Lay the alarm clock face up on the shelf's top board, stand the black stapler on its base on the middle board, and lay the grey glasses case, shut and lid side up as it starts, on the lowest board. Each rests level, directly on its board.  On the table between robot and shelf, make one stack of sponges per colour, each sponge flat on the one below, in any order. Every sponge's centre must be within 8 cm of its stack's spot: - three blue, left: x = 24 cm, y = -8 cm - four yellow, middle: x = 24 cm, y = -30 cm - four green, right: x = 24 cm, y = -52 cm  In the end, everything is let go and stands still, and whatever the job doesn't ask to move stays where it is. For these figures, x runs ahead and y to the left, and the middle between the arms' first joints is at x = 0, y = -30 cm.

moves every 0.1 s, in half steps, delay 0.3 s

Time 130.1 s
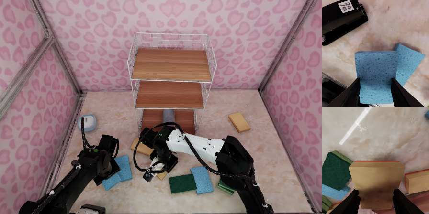C550 R500709337499600500421500561057 L439708326488598515579500561060

R510512526502456500490 L539492544507534496490
R509516522502458502490 L539492544507532496490
R508520517502466502490 L537494545507530496490
R509524512502470500490 L539496544508528498490
R508528506502478498490 L535502543510524498490
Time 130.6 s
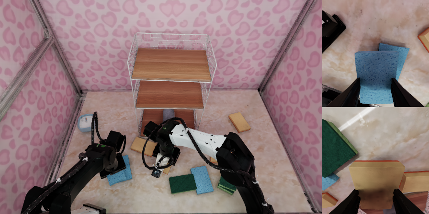C550 R502709343498600500408498539057 L445708332491598517590500544060

R505530503500484498490 L532506540509518496490
R506524501500488498490 L522502534509512496490
R508524498500492498490 L518506527507508496490
R508520498500494498490 L515508519505508497490
R507520496 L513514513504506499490
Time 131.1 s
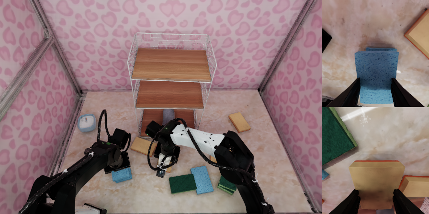C550 R503713346497600501404497527057 L450710336494598520595499531060

R505514497 L510514510
R507516496 L507516503500504500490
R509516496497496495490 L504516501498504500490
R513518493497496495490 L503518497
R513516493497496495490 L503516497496504501490
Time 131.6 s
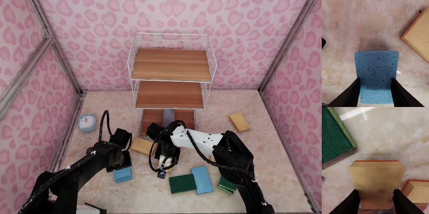C550 R503716346497600502403497526057 L451712338495597522596498529060

R511510493497496495490 L504510499
R509504496 L505506503
R507504496 L505504505
R507502496 L505502505
R507500496 L505502505
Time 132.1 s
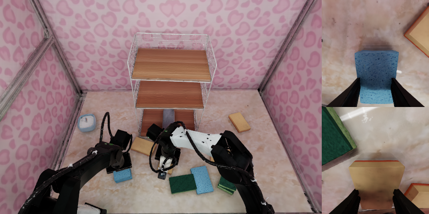C550 R504718345498600501403498525057 L451714337495598520596499529060

R507500496 L505502505
R505500497 L505500505
R503500497 L505498503
L503498503
hold
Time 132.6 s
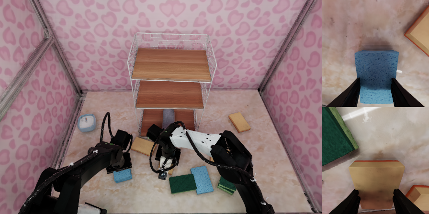C550 R505719345499600500403499524057 L451714337495598519596500528060

hold
hold
R498496502502500502538 L500496502502498500535
R498494502500500502538 L500494502502498500535
R502486498500502500532 L497482495498502500531
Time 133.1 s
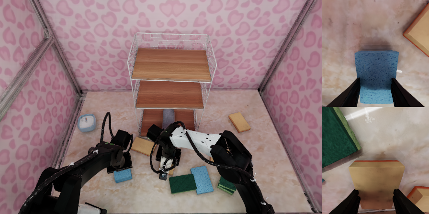C550 R505719345500600499403500524057 L451714337495598520596499527060

R505476495498502498500 L494470485494506501500
R505464495498506500500 L483456481494514501500
R501454496500510502500 L470448478496522501500
R500454492501516504500 L453450476498526502500
R498452490499522506500 L444456472500530502500
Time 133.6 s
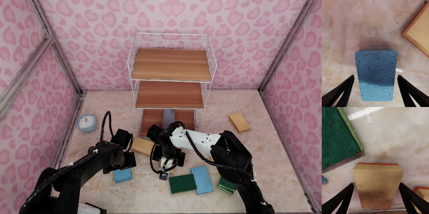C550 R506718344502600498403502524093 L452713337496598519597500525094

R497450488500528510500 L442466470500532500500
R497446486501532512500 L442472470500532500500
R497446480501538514500 L445482467498532500500
R503452470497540513500 L449488465496534501500
R508462465495544513500 L453490466498534500500
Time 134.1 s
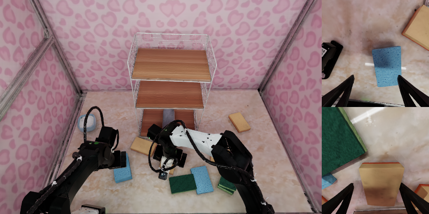C550 R507716343504600496405505532093 L442704335498597522599499513094

R506466464493544514500 L455492465498532498500
R504468464495544515500 L458492469500532498500
R499466469496544517500 L460494470500530498500
R497468470498544517500 L463492474502530498500
R495468470498544517500 L464492476502530498500
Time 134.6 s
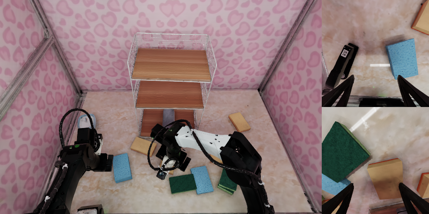C550 R511712339501600495415504553093 L430700332500597524600500499094

R495472470498542519500 L464490479503528497500
R495472468496540519500 L465488483506528499500
R493472469498540519500 L466488487506528499500
R489472472498538519500 L468490487503526497500
R489474472498538519500 L471494488503526497500
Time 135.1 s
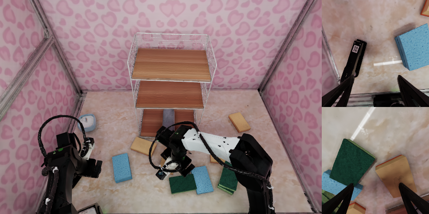C550 R514711334497600493430503572093 L420700327503597523599500487094

R491476469498536519500 L471494488503524495500
R491478469498536519500 L473494488503522495500
R489478470498534519500 L473494488505522495500
R487478472501534520500 L475496489505522497500
R487478472501534520500 L477496489505520495500
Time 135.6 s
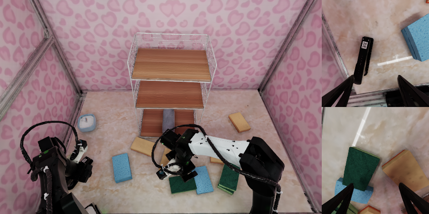C550 R517710329493599493447503585093 L411699325505597523597501476094

R490478474501534520500 L477496489503520495500
R488478474501532520500 L477496489505518495500
R488480476500530518500 L479496488505518495500
R488480476500528518500 L481498490505518495500
R483480481500522518500 L492496494503514495500
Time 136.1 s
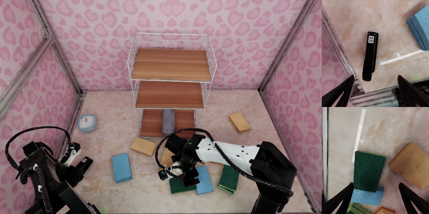C550 R520709325489599494465502594093 L404699322507597523594501467094

R486480483500518516500 L495496495503512495500
R484482483500514516500 L495496495505510495500
R486484483500512516500 L490496494505508493500
R484482485501510514500 L497496495503506493500
R485482487501508514500 L500496498503504493500
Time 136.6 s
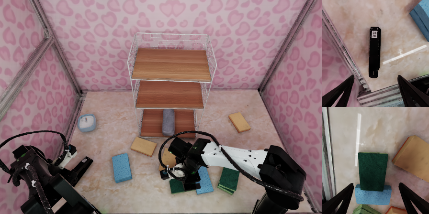C550 R522709322486599495478502598093 L399699321509597523591502459094

R485482487501506514500 L499496496503502493500
R487482487501504514500 L495498495502500491500
R487482487501504514500 L497498495502498491500
R483482489501502514500 L503496497505500493500
R484482491501502514500 L510494498505500493500
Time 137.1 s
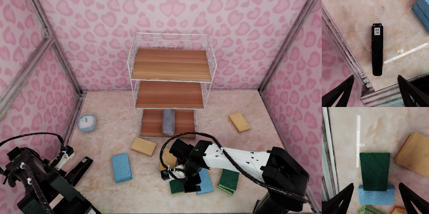C550 R523709320485599495483502599093 L396700320509597523590502456094

R482484492501500514500 L510494500505500493500
R482484492503500514500 L510494500503498493500
R484484493503500512500 L510494498503498493500
R489490496502500508500 L508494498503498493500
R494496499 L506496499
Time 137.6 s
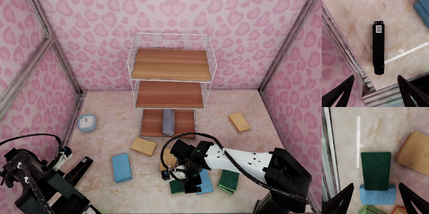C550 R523709319484599496484502599093 L394700319510597523590502456094

L504498501
hold
hold
hold
hold
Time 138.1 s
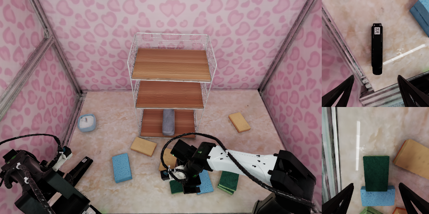C550 R521707319479598497484500599093 L395699319513596525590499457094

R498510502500500502500 L498508502500500502471
R495518505 L495516503501500504471
R493524506503500503500 L495524505501500504484
R490526509 L495532505501500504500
R492532508 L498538502
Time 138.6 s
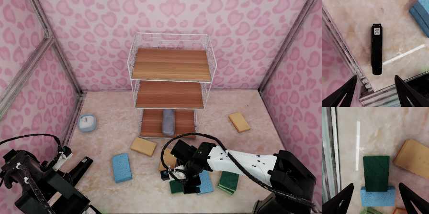C550 R521707319479598497484500599093 L396699319513596525590499457074

R494534508 L500540500
R497536505 L500538500
R499536504 L500536500
R499532504 L500534500
R499532504 L502534500
